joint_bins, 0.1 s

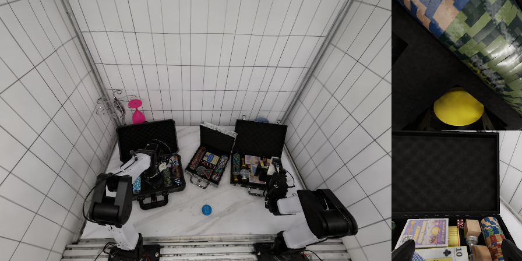R joints 2 90 13 65 15 1, 364 -337 109, 95 -24 -21, -23 -97 4, 93. L joints -9 99 65 -56 -1 24, 298 264 54, 1 2 -100, -55 -83 -2, 56. Camera -100 76 877, 68 -3 -73, -2 -100 2

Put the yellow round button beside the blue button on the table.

128 128 128 128 128 128 255 128 128 129 127 127 128 148
